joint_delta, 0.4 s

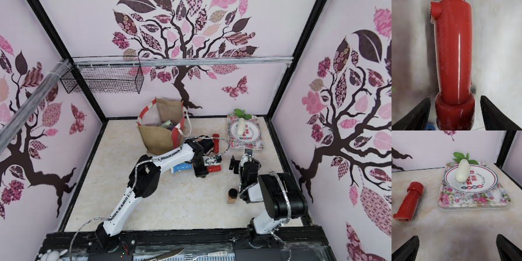R joints 4 92 13 59 9 5, 360 -306 89, 94 -9 -34, -10 -99 -3, 93. L joints -49 142 121 -60 7 32, 328 -93 28, 3 -19 -98, -99 -17 0, 65. Camera -128 -59 913, 64 0 -77, -2 -100 -1

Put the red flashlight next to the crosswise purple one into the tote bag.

L499516500505500498501
